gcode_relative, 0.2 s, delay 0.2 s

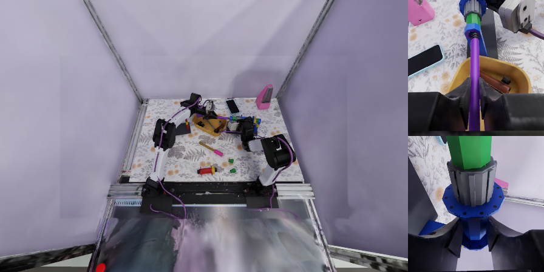R 443 -273 125, 96 -8 -26, 26 -2 97, 34. L 464 -52 137, -7 -95 -30, -97 13 -21, 15. Camera -174 11 958, 51 2 -86, 1 -100 -2

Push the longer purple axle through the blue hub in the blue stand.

T1 G91 G1 X0.0 Y0.0 Z0.0 A0.0 B0.0 C0.0 S0.0
T2 G91 G1 X0.3 Y-0.6 Z-0.1 A0.0 B0.0 C0.0 S0.0
